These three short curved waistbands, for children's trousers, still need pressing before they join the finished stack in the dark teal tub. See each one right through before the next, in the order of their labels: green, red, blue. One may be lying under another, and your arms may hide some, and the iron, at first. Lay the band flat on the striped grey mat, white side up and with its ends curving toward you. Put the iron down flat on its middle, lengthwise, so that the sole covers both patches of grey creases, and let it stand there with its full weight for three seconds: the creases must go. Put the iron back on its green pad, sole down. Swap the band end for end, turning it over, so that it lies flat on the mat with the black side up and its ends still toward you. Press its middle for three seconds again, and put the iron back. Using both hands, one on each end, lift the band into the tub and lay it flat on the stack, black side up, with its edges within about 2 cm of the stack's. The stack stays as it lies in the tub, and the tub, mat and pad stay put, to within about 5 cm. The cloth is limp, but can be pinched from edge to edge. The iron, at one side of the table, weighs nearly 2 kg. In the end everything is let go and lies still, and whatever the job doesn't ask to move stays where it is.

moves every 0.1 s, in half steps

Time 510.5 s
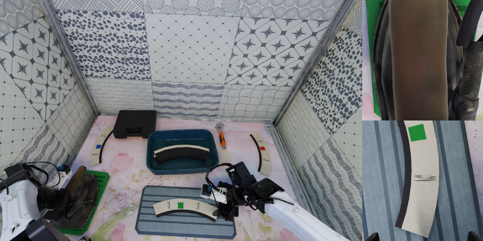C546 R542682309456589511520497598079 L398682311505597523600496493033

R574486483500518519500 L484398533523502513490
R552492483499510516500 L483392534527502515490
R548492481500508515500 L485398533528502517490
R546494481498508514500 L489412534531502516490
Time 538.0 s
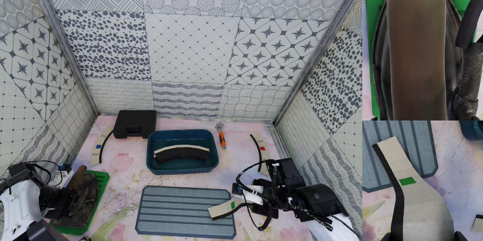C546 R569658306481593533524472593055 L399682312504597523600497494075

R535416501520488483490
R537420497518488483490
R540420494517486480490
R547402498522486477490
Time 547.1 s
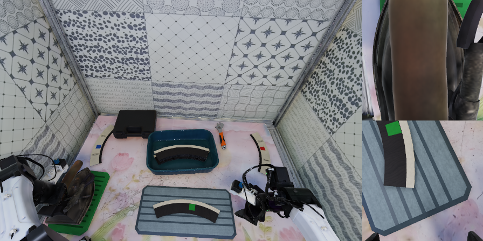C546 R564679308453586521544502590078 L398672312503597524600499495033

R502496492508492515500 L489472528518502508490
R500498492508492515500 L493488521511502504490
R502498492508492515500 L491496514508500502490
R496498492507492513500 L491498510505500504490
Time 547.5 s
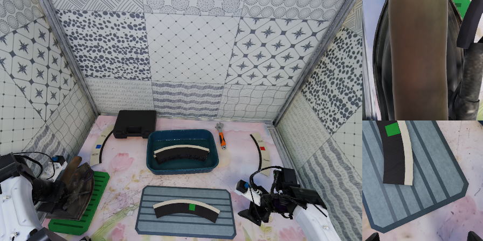C546 R567678308449583523545503589078 L398669314502596530600500494033

R492498493505492510500 L491498510505500504490
R487498496506492508500 L493498510
R489498496506494506500 L493498508
R490498499506494506500 L494498506
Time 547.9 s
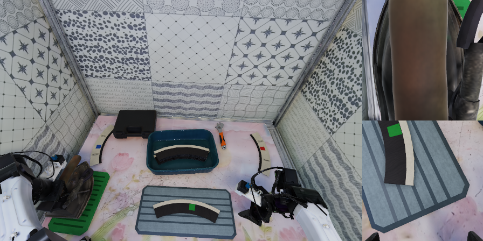C546 R567678307447582522544504590078 L397669315500595531600502494033

R490498499506494506500 L497500503
R492498500507496504500
R494500498506498502500
hold
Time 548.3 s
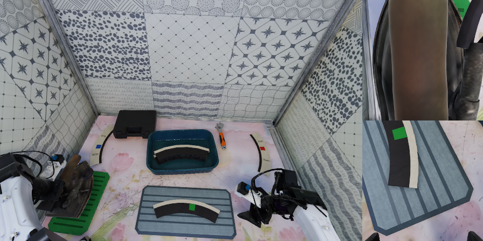C546 R566678306445580522542504591078 L397668316500595532600502494033

hold
R501500504
hold
hold
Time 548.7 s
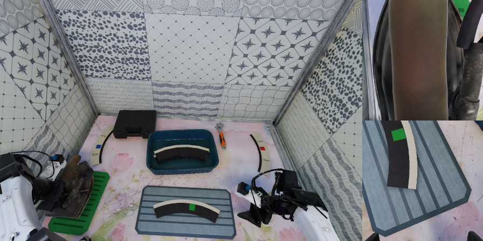C546 R566678307445580523542502591078 L397668316500595532600502494033

hold
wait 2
L517500499498512499490
L535498501494522498490
L557496499492538498490
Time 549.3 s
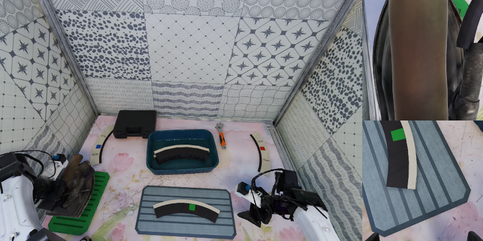C546 R566678307445580524542502591078 L399669317501595532599502488033

L575494494489548496490
L584492485485552495490
L589488478483554495490
L590486474483554495490
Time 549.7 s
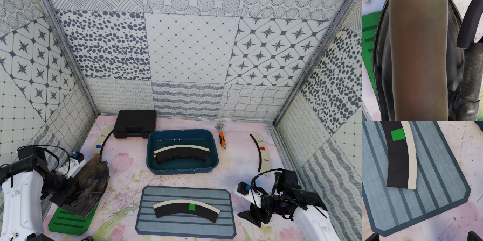C546 R566678307445580523542502591078 L408669319509596527594501465033

L589484471483552495490
L585486468483552495490
L584488466478552495490
L583490461476552495490
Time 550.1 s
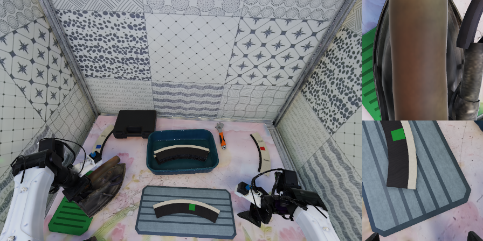C546 R566678307445580523542502591078 L422666320517596521578500437033

L583492457475552494490
L578498453470552495490
L574504452468550496490
L576508451467548498490
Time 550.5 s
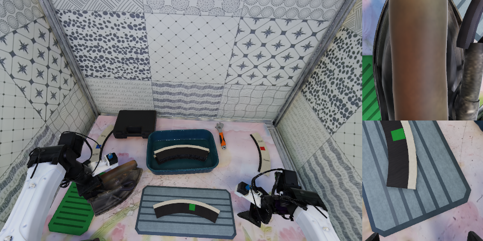C546 R566678307445580523542502591078 L435664321522597514557499418033

L579510449469544499490
L581508448470540501490
L579508447474536504490
L579510449473534506490
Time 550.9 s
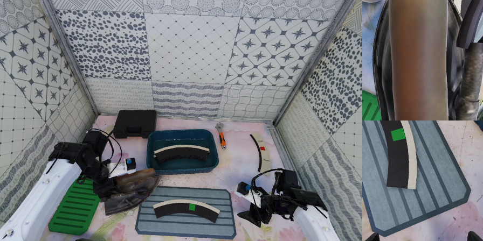C546 R566678307445580523542502591078 L450664319525596507533498406033

L574512450476532509490
L570514457477530512490
L566514462481530513490
L565514468483528514490
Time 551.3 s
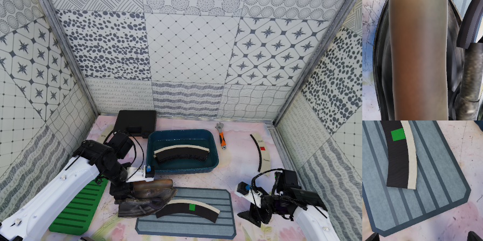C546 R566678307445580523542502591078 L466664316527596499512495401033

L563514474487526515490
L562514477489518515490
L560516481491510516490
L557516484493504517490
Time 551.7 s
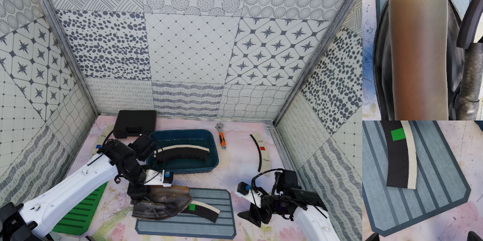C546 R566678307445580523542502591078 L481665314527596494498495400033

L557518486495502517490
L555518490497502516490
L557516493499502516490
L556514496502500515490
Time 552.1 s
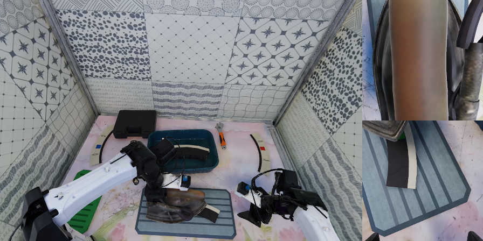C546 R566678307445580523542502591078 L495668313526596492492494400033

L554512500503500516490
L543526503504498514490
L532542504504498514490
L507560504504496514490
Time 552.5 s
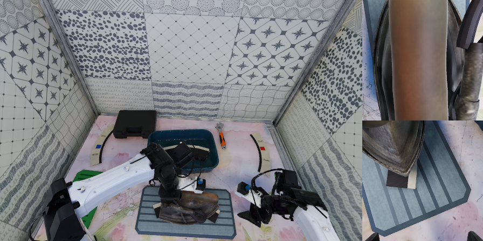C546 R566678307445580523542502591078 L507671313527596492489495401033

L486568504503496516490
L472572502503496518490
L465558497502496520490
L465552497502496520490
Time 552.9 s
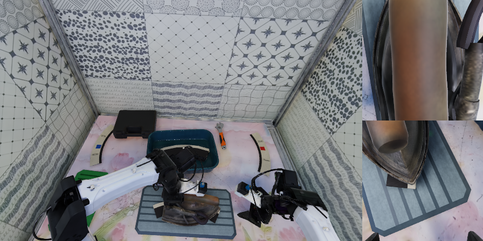C546 R566678307445580523542502591078 L508678313526596493490495401033

L468546501503496518490
L472546502503496516490
L472544502503496516490
L468546501502496515490
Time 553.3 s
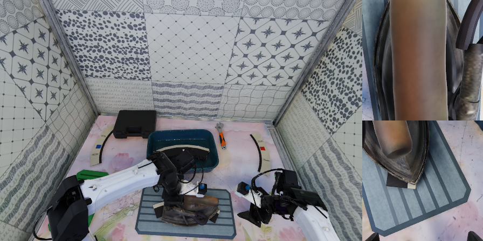C546 R566678307445580523542502591078 L508681314527596493490496401033

L467550498501498517490
L463554497500498519490
L466558496500498519490
L464558495500498519490
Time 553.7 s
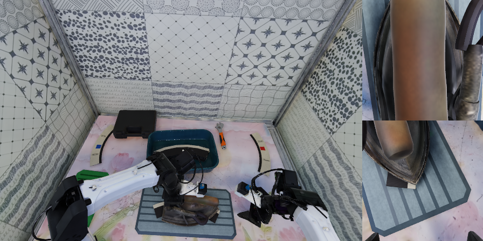C546 R566678307445580523542502591078 L509681314528596494490496401033

L466558496500498519490
L465558497500498521490
L463558497500498521490
L463558497500498521490
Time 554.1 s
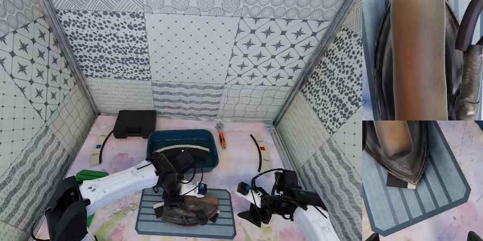C546 R566678307445580523542502591078 L509681313529596494490497401033

L464558495500498521490
L466558496499498523490
L465556497499498525490
L463556499499498525490
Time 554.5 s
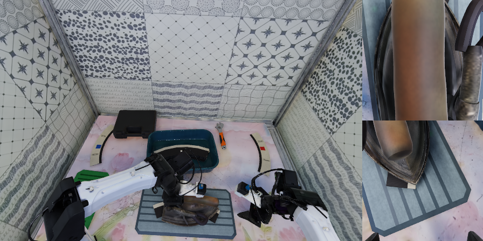C546 R566678307445580523542502591078 L509681313531595494490497400033

L463556499499498525490
L463556499499498525490
L463556499498498527490
L463556499498498527490
L463556497498498527490
L463556499498498527490
L463556499498498527490
L500500500500500500490
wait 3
L499502502500500500540
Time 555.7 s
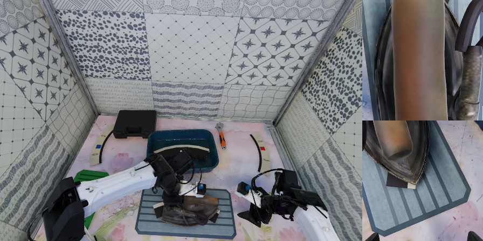C546 R566678307445580523542502591078 L509681314532595495490498401035

L497502501500500500540
L494504498499500504536
L462520480492500520506
L448528473487498527500
